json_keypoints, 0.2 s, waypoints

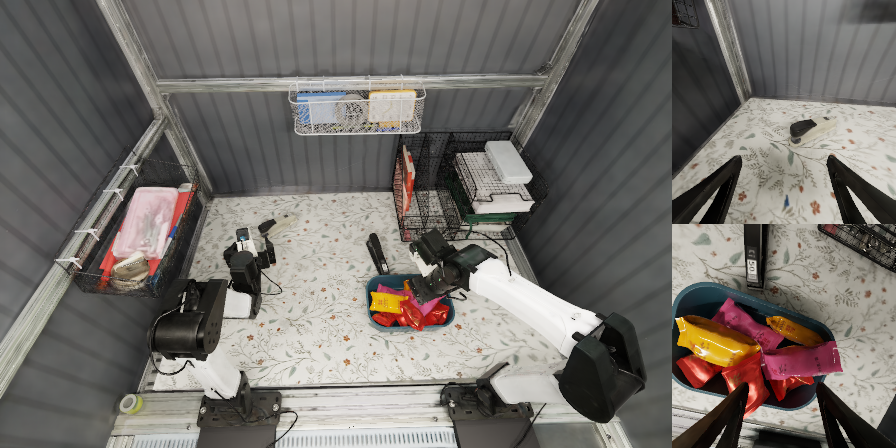R 254 -189 134, 29 1 -96, 34 -94 10, 68. L 430 322 126, 96 20 -22, 19 -98 -4, 88. Camera -114 52 879, 63 0 -78, -2 -100 -2
{"right": {"points": [219.5, -189.4, 249.4, 239.0, -147.4, 130.3, 269.0, -229.8, 138.7]}, "left": {"points": [314.8, 298.3, 152.1, 440.0, 269.0, 124.2, 419.1, 374.9, 128.4]}}

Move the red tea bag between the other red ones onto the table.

{"right": {"points": [211.3, -175.8, 251.1, 216.6, -132.0, 131.0, 251.8, -212.9, 135.6]}}
